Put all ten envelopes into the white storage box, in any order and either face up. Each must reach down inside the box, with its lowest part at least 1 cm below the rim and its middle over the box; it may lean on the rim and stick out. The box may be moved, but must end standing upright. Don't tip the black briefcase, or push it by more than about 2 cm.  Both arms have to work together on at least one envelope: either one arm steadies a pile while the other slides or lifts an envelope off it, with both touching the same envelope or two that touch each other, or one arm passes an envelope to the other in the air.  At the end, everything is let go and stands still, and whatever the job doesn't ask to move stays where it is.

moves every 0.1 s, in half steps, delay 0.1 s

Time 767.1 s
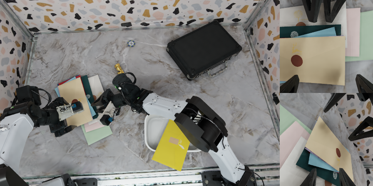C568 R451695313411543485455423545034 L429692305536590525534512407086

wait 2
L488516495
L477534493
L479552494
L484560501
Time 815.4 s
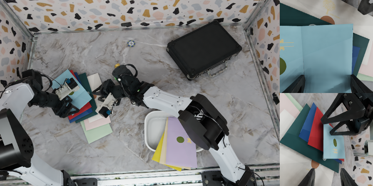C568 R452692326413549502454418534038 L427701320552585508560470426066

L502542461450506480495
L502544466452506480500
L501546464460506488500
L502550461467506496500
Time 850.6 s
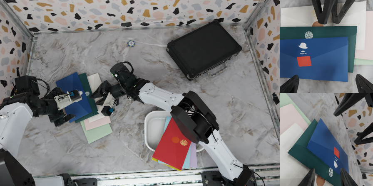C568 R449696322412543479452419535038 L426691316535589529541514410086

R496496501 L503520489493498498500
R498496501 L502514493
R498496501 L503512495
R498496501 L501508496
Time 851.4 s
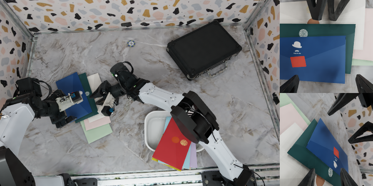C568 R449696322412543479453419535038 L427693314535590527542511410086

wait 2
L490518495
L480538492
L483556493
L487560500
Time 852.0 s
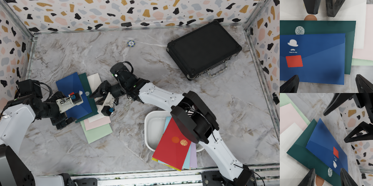C568 R449696322412543479453419535038 L426697313535590526543509410086

L494540508507506502500
L494522514507506502500
L494508514509504503500
L495506510507504502500
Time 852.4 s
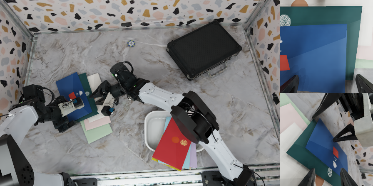C568 R449696322412543479453419535038 L425705312535590524542508410086

L494506508
L494508506501504502500
L491506511
L488506516498504501500
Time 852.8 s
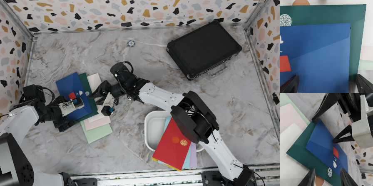C568 R449696322412543479453419535038 L425706313535590525542509410086

L490520503487502498500
L490532489478502497500
L494538475474502498500
L497546457468500500500
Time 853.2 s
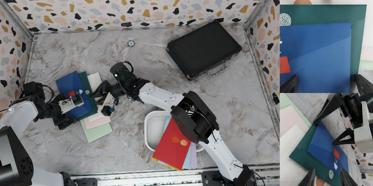C568 R449696322412543479453419535038 L425706315538590522542505409086

L501546445469500502495
L503548438469500502495
L503550432467498502491
L506552427465498501493
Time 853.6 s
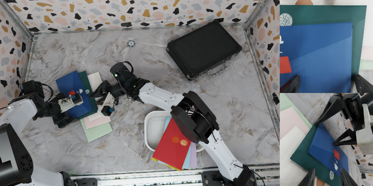C568 R449696322412543479453419535038 L425706316539589522542504409081

L506546427460498498491
L503540430455498498494
L502538434446500494500
L500532441441500492500
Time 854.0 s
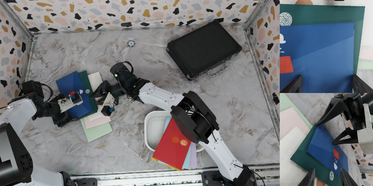C568 R449696322412543479453419535038 L425706315541589519542500409072

L499530446438500489493
L497528451439500488493
L495530458442502489495
L493532466444504489500
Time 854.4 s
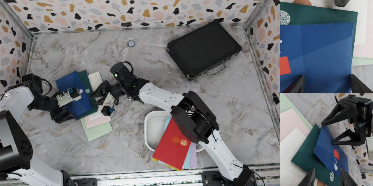C568 R449696322412543479453419535038 L425704315548588504541482411067

L492536469446504490494
L491540471448504489494
L491542473451506491495
L491544478451506491500
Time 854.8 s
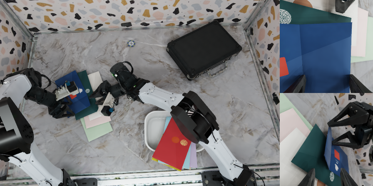C568 R449696322412543479453419535038 L425702316556582488539461416064

L490548476463506495500
L490552474473506500500
L491554471480508504500
L490556474483508505500
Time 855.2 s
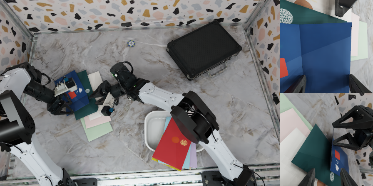C568 R449696322412543479453419535038 L424701317561576479536450421063

L490556474483508507500
L490556474483508507500
L490556474483508507500
L490556474483508507500
R490502501 L490556474483508507500
R481504500498500501500 L490556474483508507500
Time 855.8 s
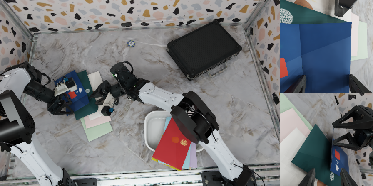C568 R448696322412542479453419535038 L424701317561576479536450422063

R467506496 L490556474483508507500
R461508489 L490556474483508507500
R458508486 L490556474483508507500
R462508485496502495500 L490556474483508507500
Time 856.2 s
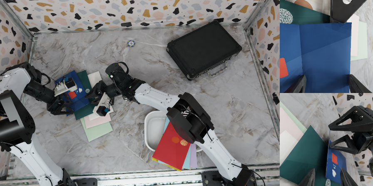C568 R443696322411541479454418534038 L424701317561576479536450422063

R470508491496502495500 L490556474483508507500
R477510495496502495500 L490556474483508507500
R487510498496502495500 L490556474483508507500
R494512500496502493500 L490556474483508507500
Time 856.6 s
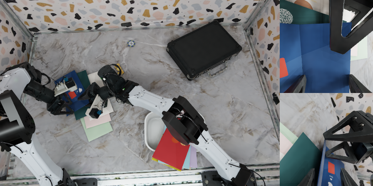C568 R436696320411541479454418533038 L424701317561576479536450422063

R499512498496502495462 L490556474483508507500
R502508499496502495462 L490556474483508507500
R502504499497502499484 L490558474483508507500
L490560474483510507500
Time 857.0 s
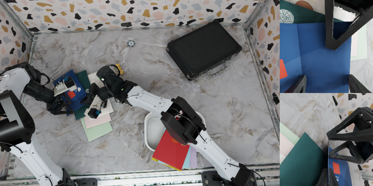C568 R436698320412543479452420536002 L424701317562576480537449422062

L490558474483510507500
L490560474483510507500
R500492500 L491560473484510509500
R500488500 L491560473484510509500
R500480500 L493510485498506507511
R500472500 L497460497514502506511
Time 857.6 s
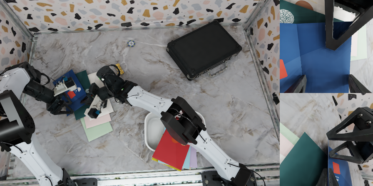C568 R436698320412543479452420536002 L424701317562576480536449422064

R511440503529488505500 L480434490525502511521
R523410505554476512500 L462408485533502517514
R555390514556476511500 L467416488528502514507
R582374526548478512500 L475442489518502509500
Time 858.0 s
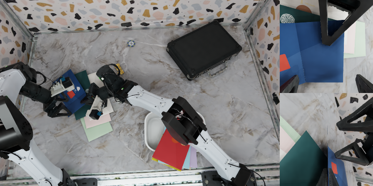C568 R437695320413544479452415523001 L422694316558581488539459417086

R601376514530488507500 L494476487505504503500
R614388508515496501500 L500490485
R620404468504504494500 L522494489514508510500
R613410432499506492500 L539498492528510522500
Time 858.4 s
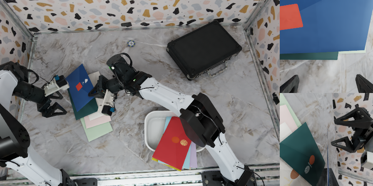C568 R451680322413546483453412507001 L420691316556583493541465416086

R616414410499510490500 L554506499543510530500
R617414406499514492500 L555508520555506533500
R617424408499516490500 L547512535560502531500
R615436413497518490500 L543512543564498528500
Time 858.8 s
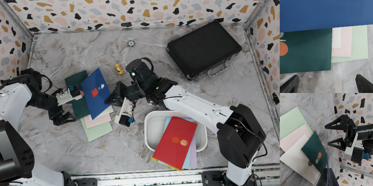C568 R470669309415550487448415510001 L430693311546589502537483409086

R615448415496520489500 L523502545548496520500
R621462413493522485500 L503488549535494512500
R622470410493522485500 L488482548525492507500
R625476412493522485500 L489486531516492503500
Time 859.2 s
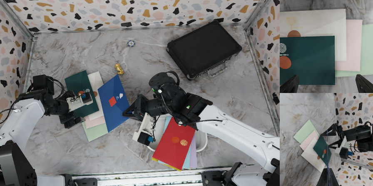C568 R487660294416554495446417513001 L436695313538591518536503407086

R627486413491522484500 L492488520509494503500
R631494412490524482500 L492488513507496502500
R633504411488524483500 L495488510507496502500
R634514409488524483500 L496488508505498503500
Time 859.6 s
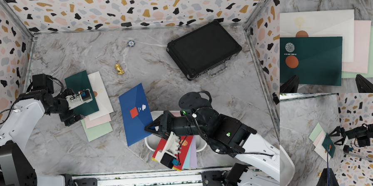C568 R506653280417556504445418518001 L435695316537590522538507408086

R644522405488524481500 L497490505
R651528401488526481500 L499496503
R645532409487526479500
R634538419486528477500
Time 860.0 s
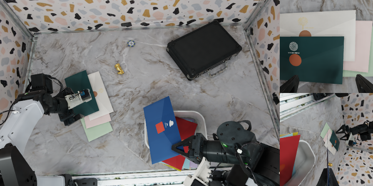C568 R529650263418556514447418522001 L435694316536590523539509408086

R592542452484524478500
R557540482485520480500
R533528506489518487500
R521516508494514494500
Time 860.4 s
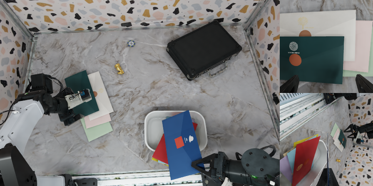C568 R538653256423562515443423528001 L435694316536590523539509408086

R514510504497508497500
R511506501497506497500
R508506499
R506504498
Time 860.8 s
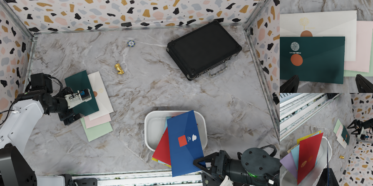C568 R540655257426564518442425532001 L435693316536590524539509408086

hold
hold
hold
hold
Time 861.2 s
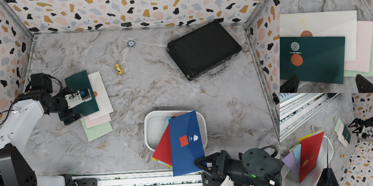C568 R541655257426565518443425533001 L435693316536590524539509408086

hold
R499526504 L498504501502504499500
R499552511 L499504503502506499500
R497572516 L498504501502506499500
R492568515502494506500 L500504500
R485534507505490509534 L500504500
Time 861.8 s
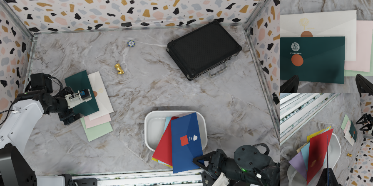C568 R542666259429568520441428537001 L435693317536590524537510408086

R483502499506488511534 L500504500
R482482497507488510522 L500504500
R486484496505490509500 L500504500
R491488497504492507500
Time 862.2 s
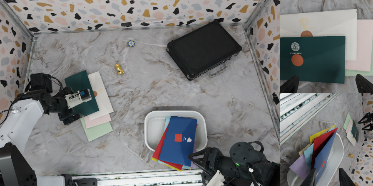C568 R542670260428567520442427535034 L434694317536590524536510407086

R492490496502492506500
R512478484501494504500
R531468471
R548458459
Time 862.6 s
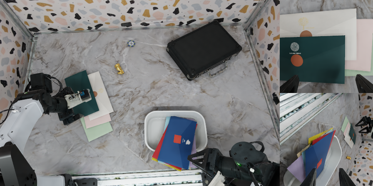C568 R542667259426564518443425532034 L435694317536590524536510407086

R559458454
R526452481495500497500
R490444507491496497500
R442462535489490499500
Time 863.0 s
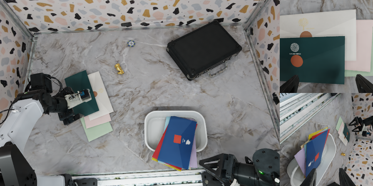C568 R546657256424561520445422531034 L435694317537590524536510407086

R413484557488488502500
R395512572492490509500
R383524582497490516500
R380534585497490518500
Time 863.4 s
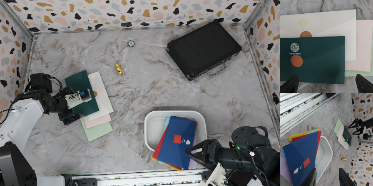C568 R535659265425565512442426535034 L435694317537590524536510407086

R376528586498490521500
R375520588499490523500
R375518588500492525500
R377518588499492523500
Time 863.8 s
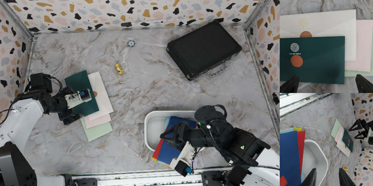C568 R517669278423564504442427537034 L435694317537590524536510407086

R376506590502492527500
R371498594504492526500
R372504593502492527500
R376512590499490523500
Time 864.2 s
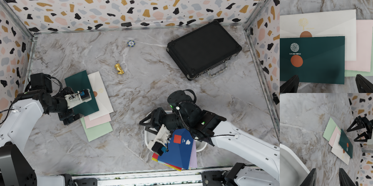C568 R497678294418558498446424537034 L435694317537590524536510407086

R378518585496490520500
R382522584495490518500
R385528581493490517500
R381538582492490515500
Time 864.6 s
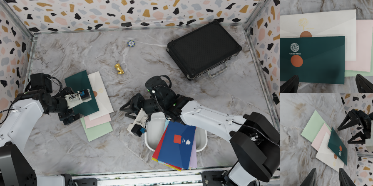C568 R480683306414551494450421535034 L435694317537590524536510407086

R378550585490490514500
R392560575489490512500
R408566559486490509500
R448548527487492504500
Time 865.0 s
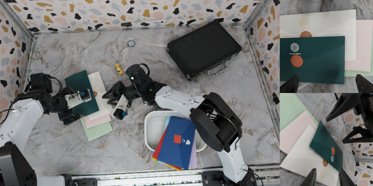C568 R461691321411544489455418534034 L435694317537590524536510407086

R475526508488494502500
R494512494489496499500
R496506495491498499500
R497510497493500498500
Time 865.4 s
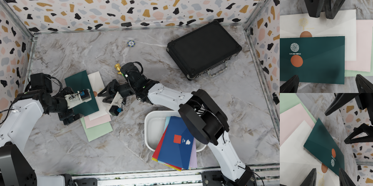C568 R457694324410542485456417534034 L435694317537590524536510407086

R497512497492500496500
R497514499494500496500
R499514498494500496500
R501516496
